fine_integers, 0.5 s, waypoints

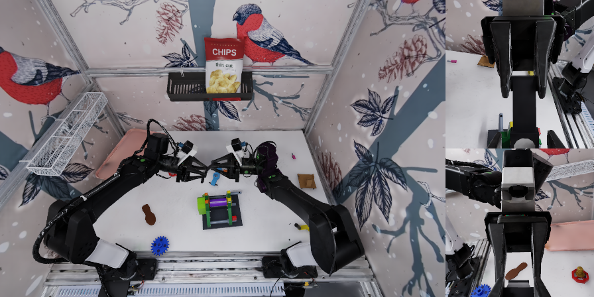R 274 -28 311, 6 100 0, 98 -6 -20, 21. L 271 15 280, -9 -96 -25, -98 4 18, 37. Camera -127 -58 881, 64 0 -77, -1 -100 -1
27448,-2802,31059,-13304,-10271,-11072,2093,27100,1523,28009,14219,-12916,8923,3734

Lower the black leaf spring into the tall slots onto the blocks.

27540,-2811,31044,-13332,-10256,-11124,0,27051,1596,28019,14156,-12954,8826,0
